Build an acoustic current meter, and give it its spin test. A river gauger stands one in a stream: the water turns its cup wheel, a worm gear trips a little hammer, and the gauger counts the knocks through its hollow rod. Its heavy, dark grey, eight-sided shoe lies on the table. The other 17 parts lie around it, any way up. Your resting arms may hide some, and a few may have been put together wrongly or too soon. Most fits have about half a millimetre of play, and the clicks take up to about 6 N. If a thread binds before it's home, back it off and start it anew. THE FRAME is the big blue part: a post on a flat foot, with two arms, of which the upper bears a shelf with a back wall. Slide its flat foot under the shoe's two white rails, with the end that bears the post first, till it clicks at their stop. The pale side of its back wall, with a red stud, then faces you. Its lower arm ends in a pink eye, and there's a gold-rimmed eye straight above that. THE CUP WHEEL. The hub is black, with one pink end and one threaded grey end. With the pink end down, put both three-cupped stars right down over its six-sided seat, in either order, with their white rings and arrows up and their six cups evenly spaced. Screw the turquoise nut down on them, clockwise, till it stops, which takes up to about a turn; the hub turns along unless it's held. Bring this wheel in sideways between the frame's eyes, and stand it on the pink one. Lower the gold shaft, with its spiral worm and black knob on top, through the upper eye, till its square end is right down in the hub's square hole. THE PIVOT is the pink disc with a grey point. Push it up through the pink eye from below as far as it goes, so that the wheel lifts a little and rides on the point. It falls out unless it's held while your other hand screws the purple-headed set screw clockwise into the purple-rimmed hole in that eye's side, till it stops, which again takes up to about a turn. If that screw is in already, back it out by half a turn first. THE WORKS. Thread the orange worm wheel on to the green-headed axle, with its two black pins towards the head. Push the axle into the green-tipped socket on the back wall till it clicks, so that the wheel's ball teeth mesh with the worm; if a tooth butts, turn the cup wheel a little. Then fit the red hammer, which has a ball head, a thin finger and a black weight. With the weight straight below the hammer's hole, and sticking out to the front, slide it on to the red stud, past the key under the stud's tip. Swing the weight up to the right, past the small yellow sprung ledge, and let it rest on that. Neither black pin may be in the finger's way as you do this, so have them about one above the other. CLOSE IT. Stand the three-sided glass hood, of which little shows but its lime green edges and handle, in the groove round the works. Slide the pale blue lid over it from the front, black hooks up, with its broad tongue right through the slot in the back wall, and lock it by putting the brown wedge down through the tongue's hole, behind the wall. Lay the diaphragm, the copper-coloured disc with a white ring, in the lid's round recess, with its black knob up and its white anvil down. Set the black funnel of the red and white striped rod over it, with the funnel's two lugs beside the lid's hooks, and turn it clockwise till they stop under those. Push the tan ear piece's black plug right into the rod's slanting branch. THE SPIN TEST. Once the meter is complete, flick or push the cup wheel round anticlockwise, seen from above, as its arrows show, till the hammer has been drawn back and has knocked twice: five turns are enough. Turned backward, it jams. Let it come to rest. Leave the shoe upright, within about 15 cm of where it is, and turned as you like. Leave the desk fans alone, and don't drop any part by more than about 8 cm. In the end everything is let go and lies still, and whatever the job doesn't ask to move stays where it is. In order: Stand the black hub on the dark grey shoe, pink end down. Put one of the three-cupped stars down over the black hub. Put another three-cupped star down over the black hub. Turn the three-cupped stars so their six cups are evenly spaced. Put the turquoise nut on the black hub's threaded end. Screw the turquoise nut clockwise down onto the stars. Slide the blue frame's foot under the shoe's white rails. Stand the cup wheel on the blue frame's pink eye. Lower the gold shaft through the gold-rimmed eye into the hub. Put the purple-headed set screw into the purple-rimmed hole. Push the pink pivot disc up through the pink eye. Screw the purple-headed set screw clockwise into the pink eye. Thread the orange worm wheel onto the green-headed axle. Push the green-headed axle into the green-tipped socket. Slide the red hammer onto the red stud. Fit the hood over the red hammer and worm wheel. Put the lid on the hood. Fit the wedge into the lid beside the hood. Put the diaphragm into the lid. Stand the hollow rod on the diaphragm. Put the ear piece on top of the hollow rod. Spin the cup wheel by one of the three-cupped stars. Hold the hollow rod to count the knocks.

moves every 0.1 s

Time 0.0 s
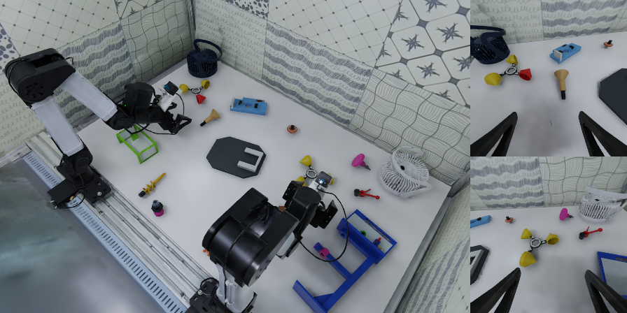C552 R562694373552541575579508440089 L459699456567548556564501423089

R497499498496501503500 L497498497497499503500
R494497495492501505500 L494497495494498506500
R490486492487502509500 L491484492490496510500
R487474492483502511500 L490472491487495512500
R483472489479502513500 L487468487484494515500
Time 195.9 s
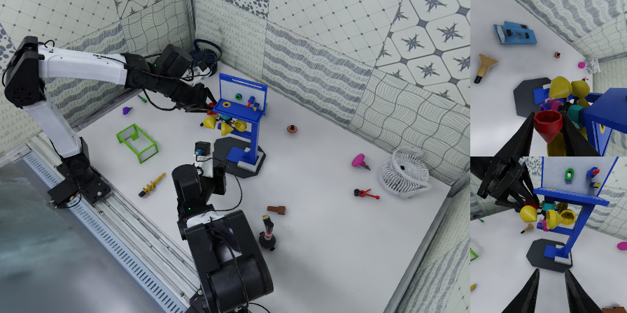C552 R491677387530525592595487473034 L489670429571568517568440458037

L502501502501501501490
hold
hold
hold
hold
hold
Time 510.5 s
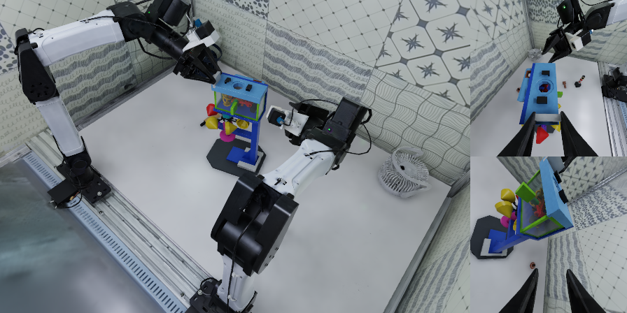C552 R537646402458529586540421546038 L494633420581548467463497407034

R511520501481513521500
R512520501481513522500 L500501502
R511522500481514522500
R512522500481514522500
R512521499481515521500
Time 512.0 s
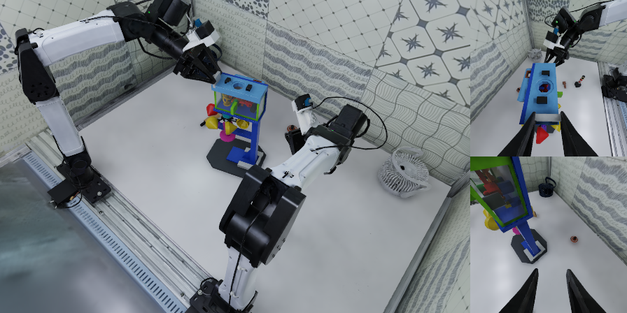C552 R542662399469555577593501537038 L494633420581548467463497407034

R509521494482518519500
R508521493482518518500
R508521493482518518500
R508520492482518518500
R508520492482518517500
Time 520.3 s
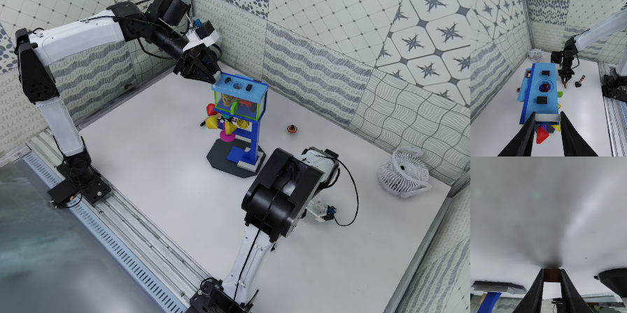C552 R541712368470595506471498404021 L494633420581548467463497407034

R500500500500499500479
R500500500500499500479
R500500499500499500479
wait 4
R500494499
R499489498499500501490
R500478498499498499490
R502467501500497496490
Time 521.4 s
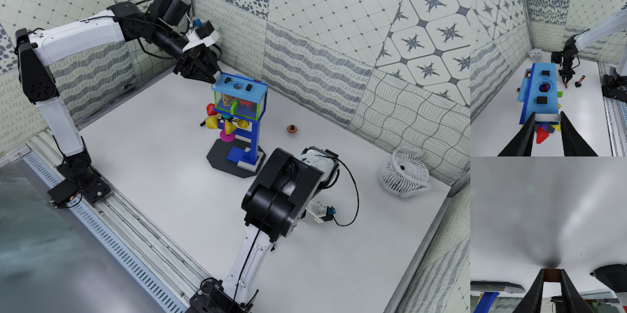C552 R540711367468595504473495404021 L494633420581548467463497407034

R505454512505493491490
R506443520509489487490
R507434525512486483490
R507432526513484481490
R506431522513484481490
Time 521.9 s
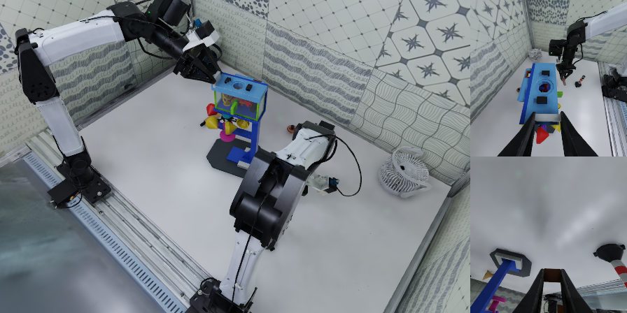C552 R540693377481597511488509401021 L494633420581548467463497407034

R506430519513484481490
R506428517513484480490
R505425516514484480490
R503424515514484479490
R503423514515484479490
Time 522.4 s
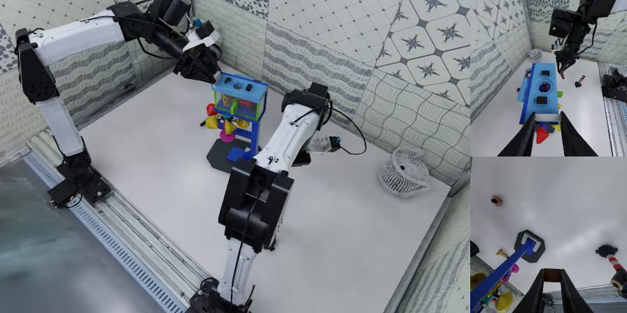C552 R539669385496597524513524404021 L494633420581548467463497407034

R502424514515484479490
R501425514515484479490
R500426514515485479490
R498427514515485479490
R498431516515485479490
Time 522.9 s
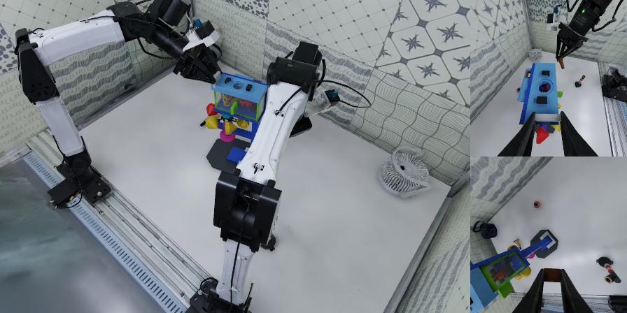C552 R536643392510590541539535415021 L494633420581548467463497407034

R497436518514485479490
R496445523513485479490
R495451526513485479490
R494454531514486479490
R494453534517487478490
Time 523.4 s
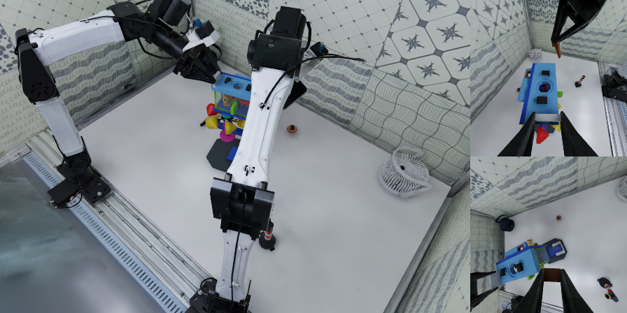C552 R530625402518580558564536432021 L494633420581548467463497407034

R493455537518487478490
R492457540519487479490
R497462534518491483490
R496468537517492484490
R495473536516492484490
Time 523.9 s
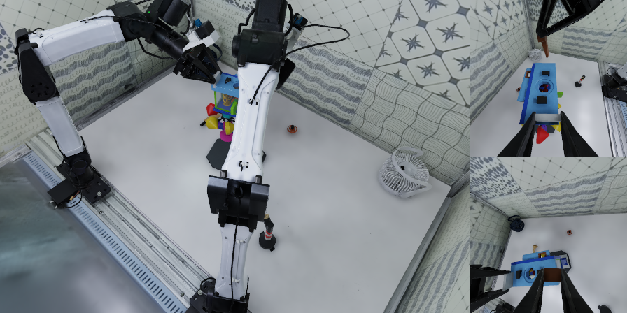C552 R524618412520568570580530448021 L494633420581548467463497407034

R493477537515492485490
R494484534515494487490
R497486530515496490490
R499484523515497492490
R501467514517499493490
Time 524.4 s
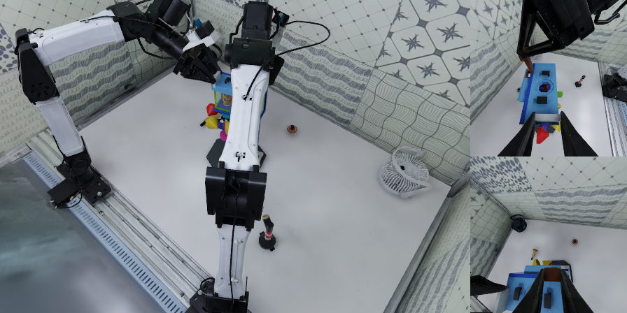C552 R520623423519563575588523458021 L494633420581548467463498407034

R501470507514500495490
R502474503512501497490
R502477500510501498490
R503476498510501499490
R502475497510501499490
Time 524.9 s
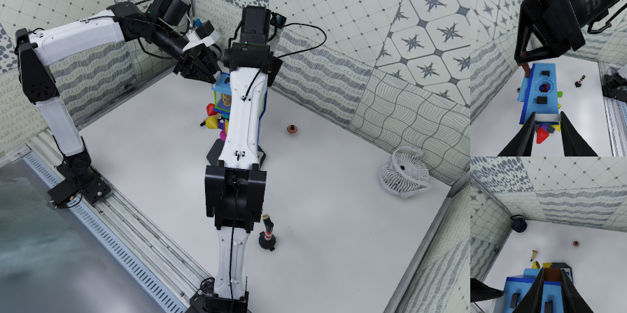C552 R520625424519562576588523459021 L494633420581548467463498407034

R502477497509501499490
R502477497509501499490
R502477497508501499490
R502477497508501499490
R502477497508501499490
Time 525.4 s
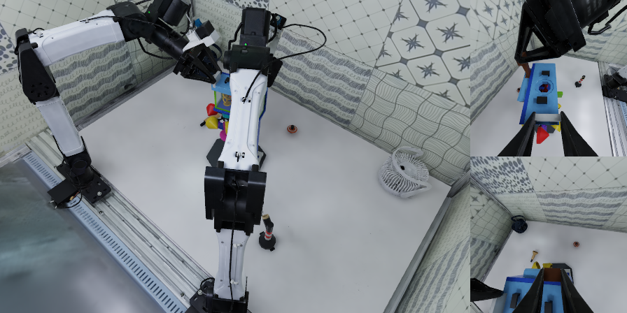C552 R520625424519561577588523459021 L494633420581548467463498407034

R502477497508501499490
R502477497508501499490
R502477498508501499490
R502478498507501500490
R502482499506501500490
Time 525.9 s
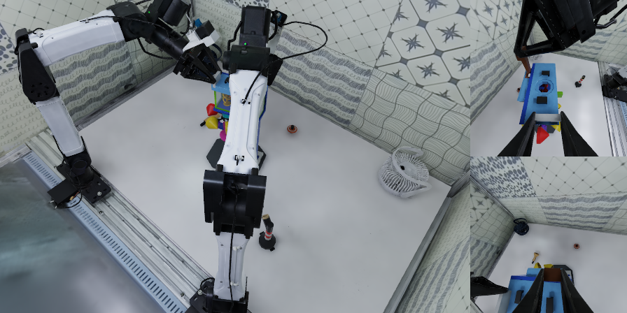C552 R520621423520558579589524460021 L494633420581548467463498407034

R502489501504501500490
R502496503
R502499503
R502500502
hold
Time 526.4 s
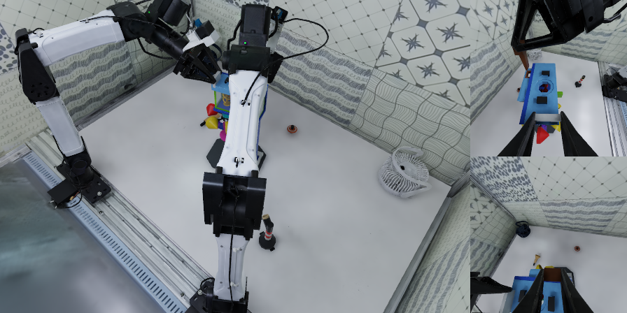C552 R520619423520556581589525461021 L494633420581548467463498407034

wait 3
R500502501
R500503501
R500503501
R500503501
R501508502
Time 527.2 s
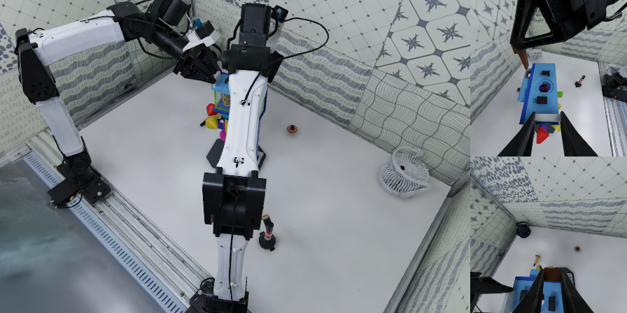C552 R520618423520555581589525461021 L494633420581548467463498407034

R501511503
R501513503
R500514501
R500511499
R499508498
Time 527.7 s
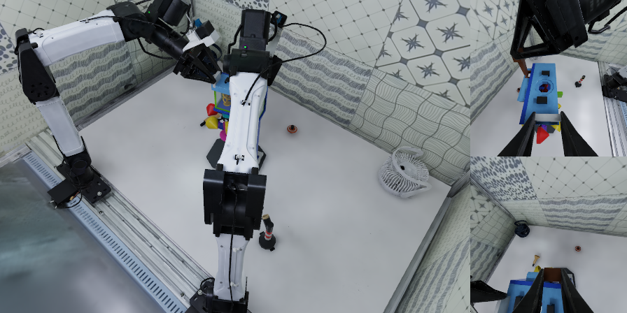C552 R520624425520556580588525461021 L494633420581548467463498407034

R499506496
R499502495
R500503494
R500503494
R499503494
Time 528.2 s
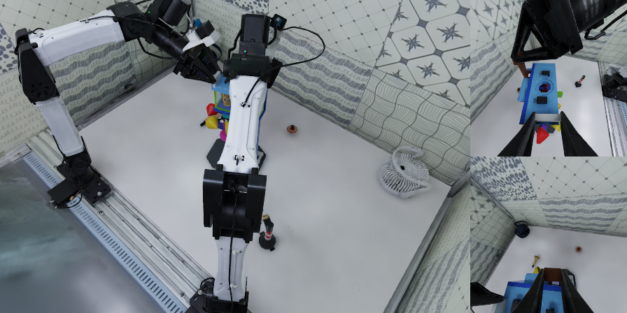C552 R520624426520555581589526461021 L494633420581548467463498407034

R499503494
R499503494
R499503494
R499503494
R499503495
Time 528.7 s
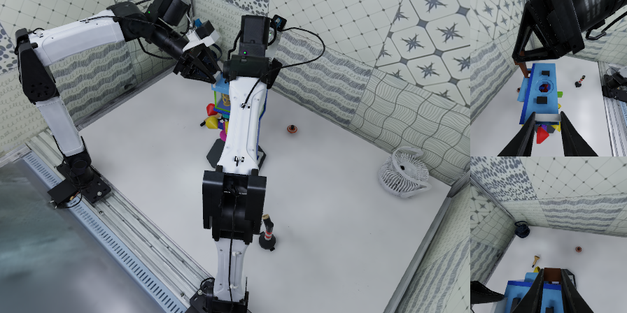C552 R520624425520554582589526461021 L494633420581548467463498407034

R500503496
R500503498
R500502498
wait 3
R500500498
R501500497
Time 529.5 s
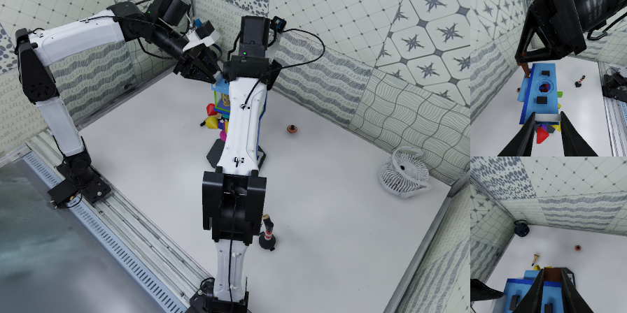C552 R520625424520555581588525461021 L494633420581548467463498407034

R501500496
R502501497
R503501498
R504501498
R504502498
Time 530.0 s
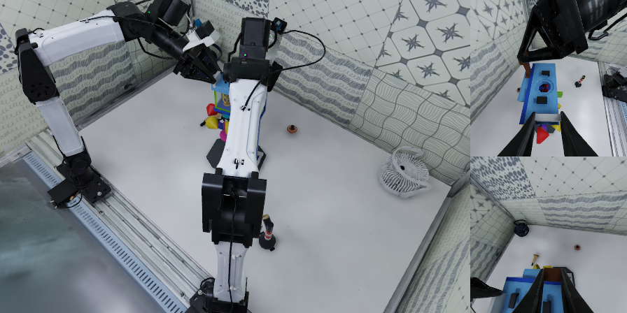C552 R520625423520555581588525460021 L494633420581548467463498407034

R503501499
hold
hold
hold
hold
hold
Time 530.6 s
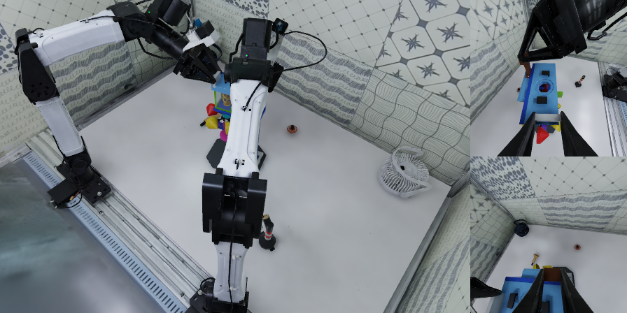C552 R521626423520556581588526461021 L494633420581548467463498407034

hold
hold
hold
R500500500498500495490
R499500500497500492490
R498499500496500488490
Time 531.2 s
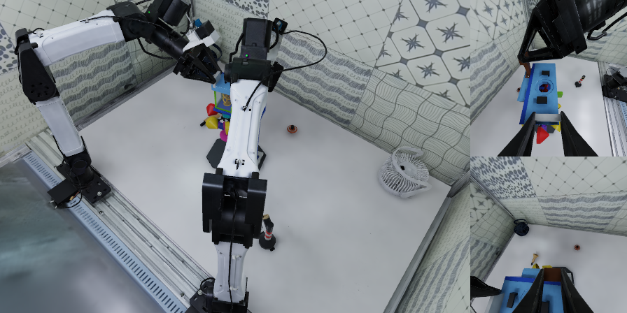C552 R520626423520555581589524462021 L494633420581548467463498407034

R499500500495501486490
R500500501494502485490
R500502501494502485490
R500503501494502485490
R500504501494503485490
